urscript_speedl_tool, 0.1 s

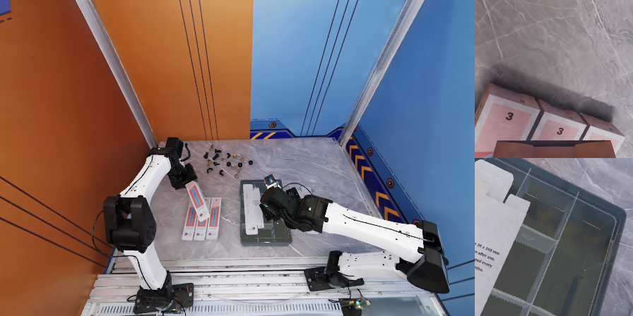R 128 653 379, -8 67 73, 90 -26 34, 94. L -228 699 494, 18 96 22, 88 -26 40, 48. Camera 847, -2 74 67, 100 3 0

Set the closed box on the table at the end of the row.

speedl(in_tool([-0.057, 0.117, 0.026, -0.08, -0.19, 0.37]), a=5) # right
rq_move(1) # right
speedl(in_tool([0.032, -0.037, 0.034, 0.17, -0.18, 0.33]), a=5) # left
rq_move(159) # left
